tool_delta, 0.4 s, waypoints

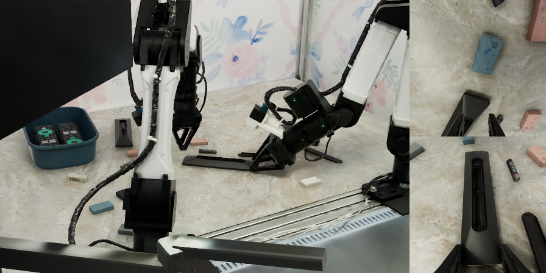R 130 622 1273, -77 62 15, 20 1 98, 43. L -46 582 1296, -3 100 7, -28 -7 96, 23. Camera 639, 1 40 92, 100 -1 0

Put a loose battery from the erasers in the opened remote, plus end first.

R500500500500500500489 L627467493495473444501
